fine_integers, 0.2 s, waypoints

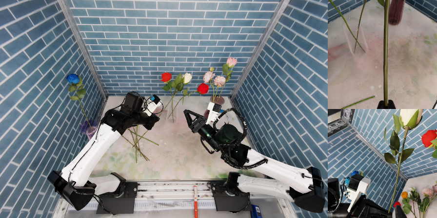R 229 -45 415, 78 60 15, 51 -48 -71, 28. L 260 95 326, 44 -62 -65, -74 -66 13, 4. Camera -145 73 876, 65 -2 -76, -1 -100 1
22927,-4484,41454,-15709,1187,-13602,2822,26016,9527,32609,23232,-9485,9740,402

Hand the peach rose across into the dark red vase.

22947,-4486,41315,-15784,1141,-13616,2818,25732,6836,36370,21574,-10153,10789,0
